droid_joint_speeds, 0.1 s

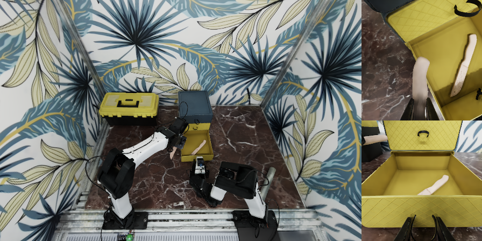R joints 65 120 29 66 62 22, 280 -50 40, 98 4 -20, 4 -100 1, 31. L joints -37 102 78 -37 -10 -11, 366 59 121, 46 -16 -87, -40 -92 -4, 16. Camera -105 59 902, 62 -2 -78, -1 -100 1

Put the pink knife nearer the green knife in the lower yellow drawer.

[0.00, 0.00, 0.00, 0.00, 0.00, 0.00, 0.75, -0.17, 0.72, 0.87, -0.29, 0.45, 0.55, 1.00]
